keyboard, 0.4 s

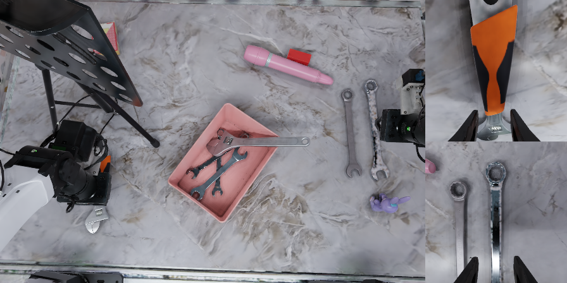R 397 687 226, 1 91 41, 100 1 -3, 38. L -273 733 66, 0 99 -10, 100 0 -3, 39. Camera 755, -1 97 26, 100 1 0

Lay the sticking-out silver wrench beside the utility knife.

L> d4 r17 s3
